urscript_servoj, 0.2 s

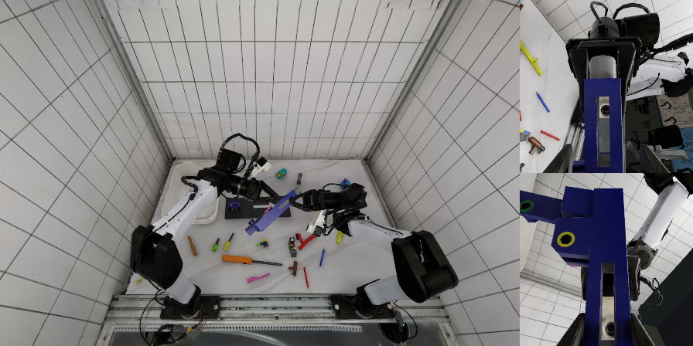R joints 18 85 40 68 -75 -95, 258 -47 305, -7 99 8, -46 -10 88, 32. L joints -23 92 84 -42 73 -14, 263 15 319, -23 -94 -24, -48 -10 87, 47. Camera -120 61 893, 65 0 -76, 0 -100 0
servoj([0.3130, 1.4912, 0.7067, 1.1885, -1.3022, -1.6532]) # right
rq_move(167) # right
servoj([-0.3999, 1.6102, 1.4605, -0.7385, 1.2693, -0.2526]) # left
rq_move(127) # left

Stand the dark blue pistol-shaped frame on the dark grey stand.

servoj([0.3130, 1.4932, 0.7054, 1.1923, -1.3022, -1.6516]) # right
rq_move(255) # right
servoj([-0.3683, 1.6260, 1.4760, -0.8652, 1.3009, -0.1566]) # left
